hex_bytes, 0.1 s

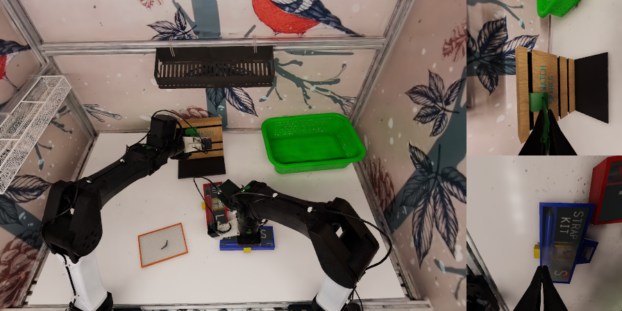R 35 810 323, 0 100 -5, -3 5 100, 0. L -158 680 635, 32 55 77, 5 80 -59, 6. Camera 876, -1 77 63, 100 1 0

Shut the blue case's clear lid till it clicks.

800800800800800800FFF7FE81080883B7FC81BFFF
